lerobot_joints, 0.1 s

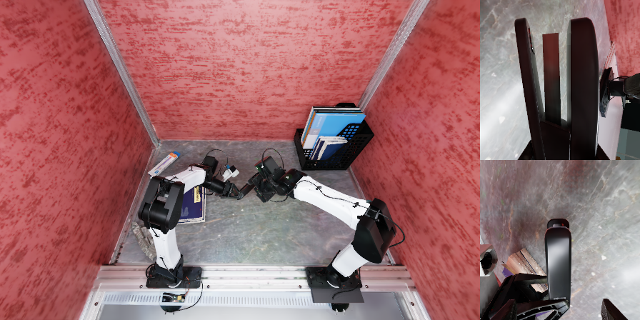R joints 43 95 76 -37 -2 90, 308 -5 169, 39 40 -83, -59 -58 -56, 60. L joints -16 109 69 -41 60 6, 299 62 112, -18 -84 -51, -37 -42 83, 36. Camera -119 62 883, 63 -1 -78, 0 -100 1
{"right_j1.pos": 43.4, "right_j2.pos": 95.3, "right_j3.pos": 75.7, "right_j4.pos": -36.8, "right_j5.pos": -1.8, "right_j6.pos": 89.6, "right_grip.pos": 66, "left_j1.pos": -16.1, "left_j2.pos": 108.8, "left_j3.pos": 69.2, "left_j4.pos": -41.2, "left_j5.pos": 59.7, "left_j6.pos": 5.9, "left_grip.pos": 40}

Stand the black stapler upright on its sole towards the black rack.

{"right_j1.pos": 43.4, "right_j2.pos": 95.3, "right_j3.pos": 75.5, "right_j4.pos": -36.6, "right_j5.pos": -1.9, "right_j6.pos": 88.9, "right_grip.pos": 66, "left_j1.pos": -16.1, "left_j2.pos": 108.3, "left_j3.pos": 69.5, "left_j4.pos": -40.5, "left_j5.pos": 59.6, "left_j6.pos": 5.5, "left_grip.pos": 28}
